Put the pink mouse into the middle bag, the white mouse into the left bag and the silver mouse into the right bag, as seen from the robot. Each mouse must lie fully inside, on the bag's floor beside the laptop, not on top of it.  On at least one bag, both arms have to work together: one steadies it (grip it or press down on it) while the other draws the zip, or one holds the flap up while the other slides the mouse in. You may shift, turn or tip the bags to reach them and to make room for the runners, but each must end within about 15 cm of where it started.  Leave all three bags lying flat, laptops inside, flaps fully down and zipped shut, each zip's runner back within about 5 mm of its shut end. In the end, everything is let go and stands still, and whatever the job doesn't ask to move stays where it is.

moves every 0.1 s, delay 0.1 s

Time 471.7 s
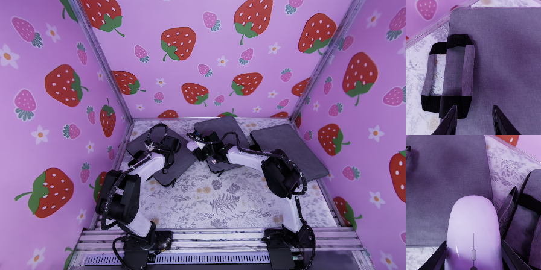C550 R482695390443565550566501575058 L436695374451571550571500570041

R473509508 L515503465499495502500
R466509512499500498500 L520503460499496503500
R474509507 L514503467499496502500
R474512505498499497500 L511505468499496503500
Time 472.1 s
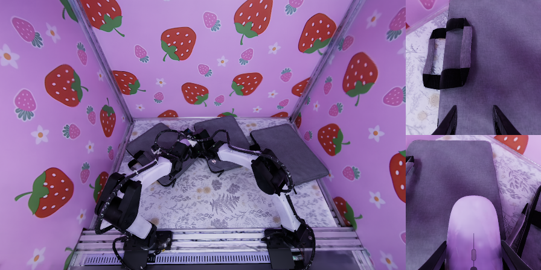C550 R472695394442564550565500576058 L445696366452572550571499570041

R472512507498500497500 L512507467499496503500
R465511511 L517509464499498503500
R477512504498500497500 L516516468498503504496
R492514498497500496500 L509520475498506504500
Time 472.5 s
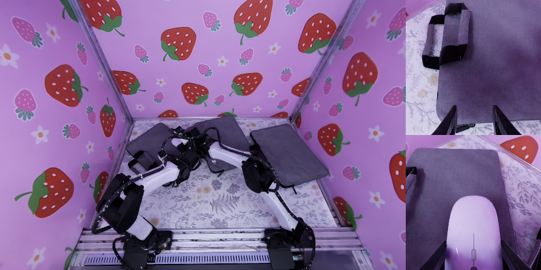C550 R461696398441563550564500576058 L453698359453572552573497569040

R503513495497501496500 L504521481498507505500
R504509498498501497500 L501513489500505503500
R502507500 L503509494501505502500
R503506501 L502509496501505502500
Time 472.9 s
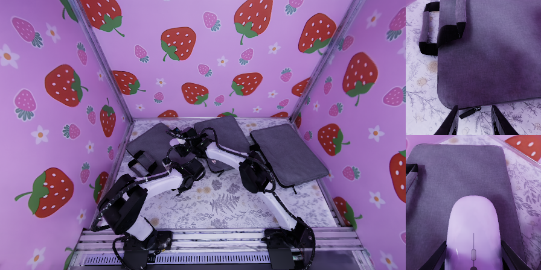C550 R461698397442566548564500577058 L456703355456572554577499564038

R502505501 L502510495500506503500
R501504500 L501510494500506504500
R500503500 L501509495500506504500
R500503500 L500508495499506504500
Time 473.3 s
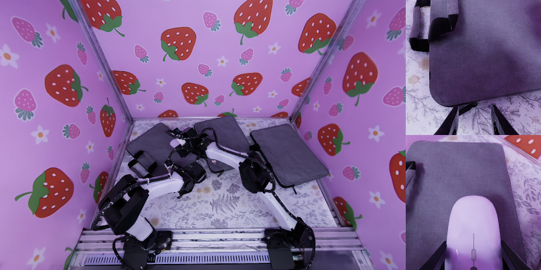C550 R461698397443567548565500576058 L458706353459572557580498560038

R500502500 L500508495499505504500
L500509495499505504500
L498508495499504504500
L495507495498503504500
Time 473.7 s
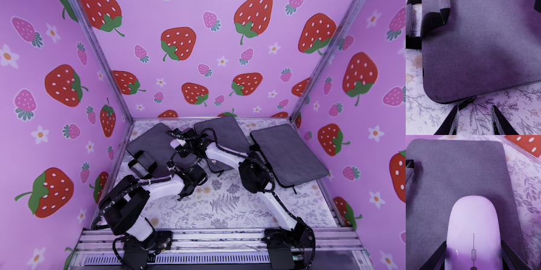C550 R461699397444567548565500576058 L460707353462571559583498556038

L493505496498501504500
L493504496498501504500
L493504495498501504500
L493504495498501504500
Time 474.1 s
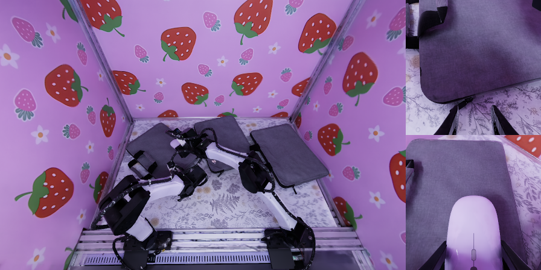C550 R461699397444567548565500576058 L460707353462571559583498556038

L493503496498500504500
L495502498499500503500
L497500499
L498501499
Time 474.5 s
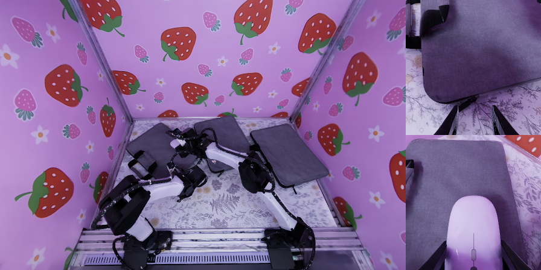C550 R461699397444567548565500576058 L459708352461571559583500555038

L498501499
L498501499
hold
hold
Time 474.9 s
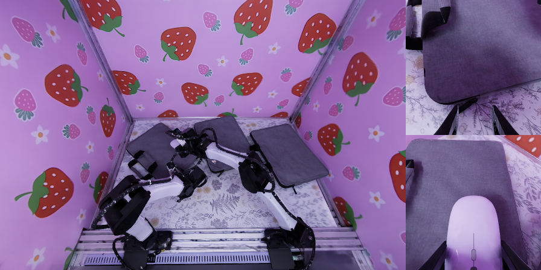C550 R461699397444567548565500576058 L459708352460571559583501555038

hold
R502508498 L503502494500500501495
R503517496 L507503489500500500495
R505526493 L507509491500500500495
R505524493 L503514495
R502510497502500503500 L499513499
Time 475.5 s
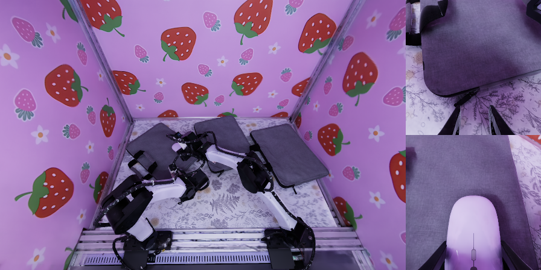C550 R464709394446571546565500576058 L460711350460571558584504554031

R498498500504500504500 L501513502502498498500
R498497500503500504500 L503511505503499496500
R499497499502500503500 L504509505503499496500
R499499499 L504507504502499497500
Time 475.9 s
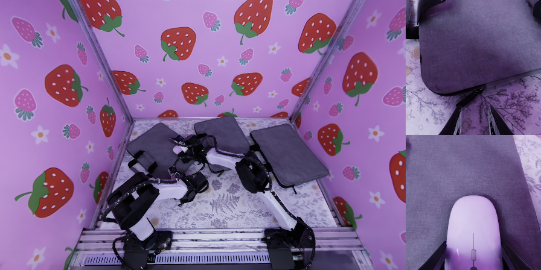C550 R464711395444568548565500576058 L459715349459571558584505554031

R500502498 L505506505502499497500
R500502498 L504504505502499497500
R500505497 L504504504502499497500
R501508497 L503505504502499497500
